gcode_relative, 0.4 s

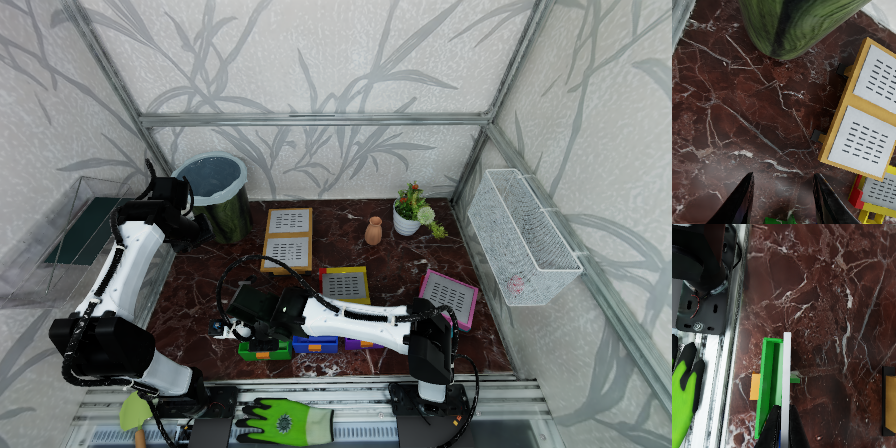R 123 143 185, 12 51 -85, 98 7 18, 4. L 362 306 252, 42 -2 -91, 41 -89 21, 41. Camera -116 -58 893, 64 -1 -77, -1 -100 0

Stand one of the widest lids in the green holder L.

T1 G91 G1 X-6.1 Y-2.6 Z-22.1 A-0.2 B-1.8 C0.1 S0.0
T2 G91 G1 X0.0 Y0.0 Z0.0 A0.0 B0.0 C0.0 S42.2
